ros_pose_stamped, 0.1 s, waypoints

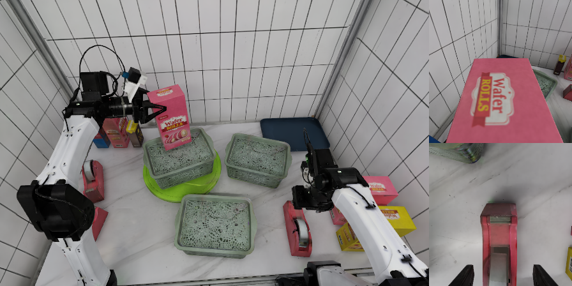R 220 -311 136, 24 -2 -97, -10 -99 0, 56. L 480 138 368, 35 -91 -24, -93 -36 2, 62. Camera -94 -15 818, 66 -2 -75, -6 -100 -2
right_pose: {position: {x: 0.2196, y: -0.3106, z: 0.1365}, orientation: {x: 0.991, y: -0.051, z: 0.122, w: 0.004}}
right_gripper: {position: 0.0559}
left_pose: {position: {x: 0.4801, y: 0.1375, z: 0.3685}, orientation: {x: 0.654, y: -0.439, z: 0.504, w: 0.355}}
left_gripper: {position: 0.0620}

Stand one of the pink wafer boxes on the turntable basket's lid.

right_pose: {position: {x: 0.2197, y: -0.3105, z: 0.1366}, orientation: {x: 0.991, y: -0.051, z: 0.121, w: 0.003}}
right_gripper: {position: 0.0563}
left_pose: {position: {x: 0.4746, y: 0.1367, z: 0.3743}, orientation: {x: 0.653, y: -0.438, z: 0.505, w: 0.356}}
left_gripper: {position: 0.0515}
